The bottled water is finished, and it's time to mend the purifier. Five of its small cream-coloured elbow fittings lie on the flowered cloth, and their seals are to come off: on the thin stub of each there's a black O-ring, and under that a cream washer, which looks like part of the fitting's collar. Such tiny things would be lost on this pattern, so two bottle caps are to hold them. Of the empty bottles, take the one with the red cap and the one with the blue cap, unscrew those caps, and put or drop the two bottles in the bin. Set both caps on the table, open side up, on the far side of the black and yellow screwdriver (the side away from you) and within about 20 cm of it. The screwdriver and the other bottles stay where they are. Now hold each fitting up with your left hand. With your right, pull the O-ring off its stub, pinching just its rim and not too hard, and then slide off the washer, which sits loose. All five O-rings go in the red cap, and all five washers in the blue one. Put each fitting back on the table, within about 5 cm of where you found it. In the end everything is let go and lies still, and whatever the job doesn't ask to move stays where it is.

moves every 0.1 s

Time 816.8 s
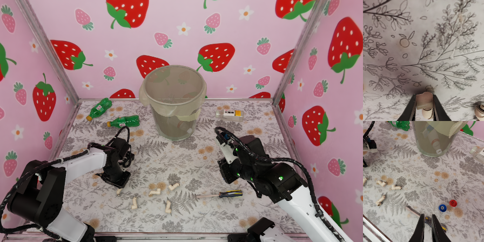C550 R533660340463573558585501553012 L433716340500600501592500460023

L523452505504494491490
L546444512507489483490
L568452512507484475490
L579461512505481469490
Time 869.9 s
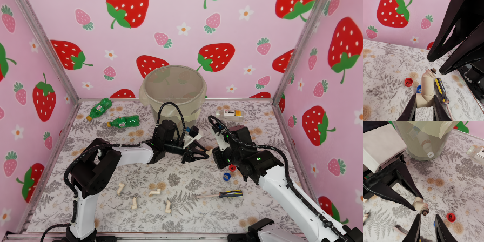C550 R532670357468573560588501547023 L525682356597517484488477403023

R501492497
R501492497
R501493497
R500496498
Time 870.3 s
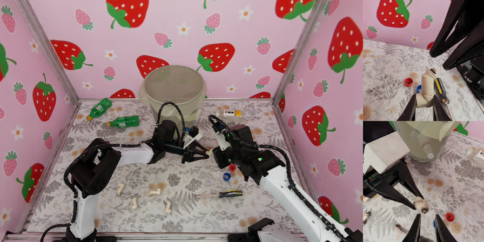C550 R532668357467573560588500548023 L525682356597517484488477403023

hold
hold
hold
hold
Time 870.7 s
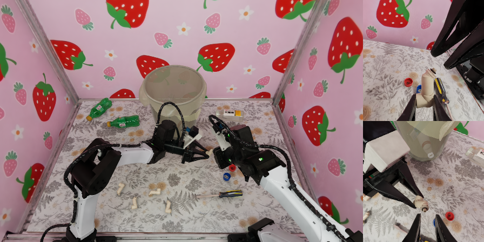C550 R532668356467573560588500548023 L525682355597517484488477404023

R497502500500500500489
R495503500500500500489
R496504501500500500493
R497505503
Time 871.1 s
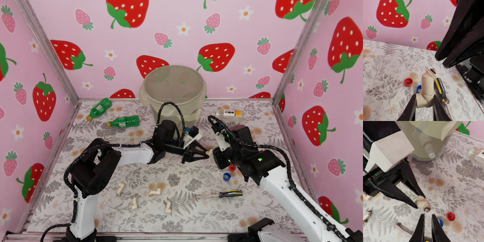C550 R531668356467573560587500549012 L525682355597517484488477404023

R499505504
R499505504
R499505504
R499505504
R499505504
R499505503
R499504502
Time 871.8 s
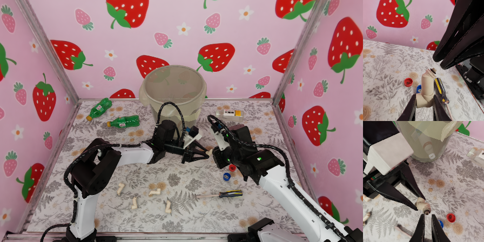C550 R531668357467573560588501548012 L525682355597517484488477404023

R500504500
R500503500
R501503500
R500501500
